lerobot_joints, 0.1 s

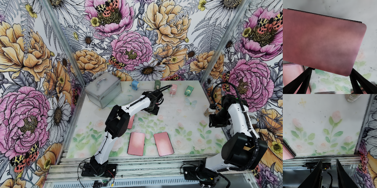R joints -20 88 78 -81 0 -21, 242 -394 154, -1 0 -100, 0 -100 0, 33. L joints -41 129 111 -58 -9 -22, 393 5 70, 29 -3 -96, -30 -95 -6, 85. Camera -130 66 885, 64 0 -76, 3 -100 2
{"right_j1.pos": -19.9, "right_j2.pos": 87.5, "right_j3.pos": 78.5, "right_j4.pos": -80.7, "right_j5.pos": 0.0, "right_j6.pos": -21.2, "right_grip.pos": 35, "left_j1.pos": -40.8, "left_j2.pos": 128.8, "left_j3.pos": 111.4, "left_j4.pos": -58.4, "left_j5.pos": -9.2, "left_j6.pos": -21.6, "left_grip.pos": 92}

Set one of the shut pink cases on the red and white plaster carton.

{"right_j1.pos": -19.9, "right_j2.pos": 87.5, "right_j3.pos": 78.5, "right_j4.pos": -80.7, "right_j5.pos": 0.0, "right_j6.pos": -21.2, "right_grip.pos": 34, "left_j1.pos": -39.8, "left_j2.pos": 128.7, "left_j3.pos": 109.1, "left_j4.pos": -56.1, "left_j5.pos": -10.5, "left_j6.pos": -21.8, "left_grip.pos": 75}
